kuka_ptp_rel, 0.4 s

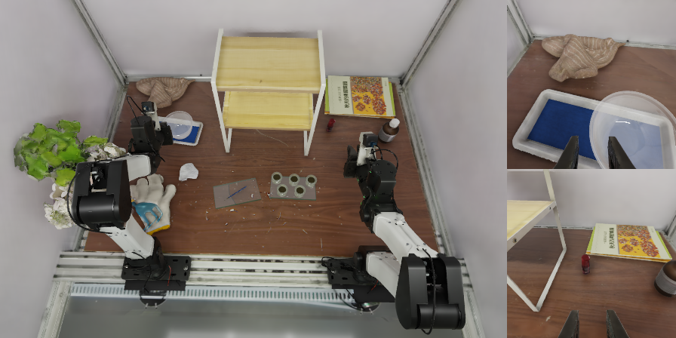R joints 1 59 15 29 -4 -1, 336 -289 151, 96 9 -27, 9 -100 0, 24. L joints 4 98 43 26 -1 0, 459 343 96, 87 8 -49, 9 -100 -1, 27. Camera -146 -8 949, 46 3 -89, 2 -100 -2

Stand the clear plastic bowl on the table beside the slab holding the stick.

R: GRIP(23.5)
L: PTP_REL {A1 0.17, A2 4.21, A3 3.10, A4 -0.34, A5 0.33, A6 0.30}
L: GRIP(28.0)
